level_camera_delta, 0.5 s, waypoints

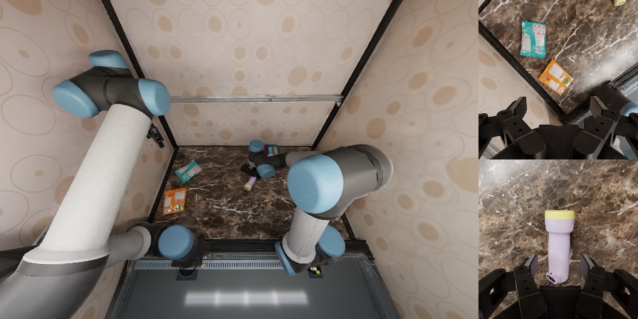R 90 813 531, 0 100 0, -85 0 53, 56. L -343 416 444, 0 100 0, 77 0 -64, 85. Camera 884, 0 77 64, 100 0 0

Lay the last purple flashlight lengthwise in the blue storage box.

R500542501500500500501 L500500500
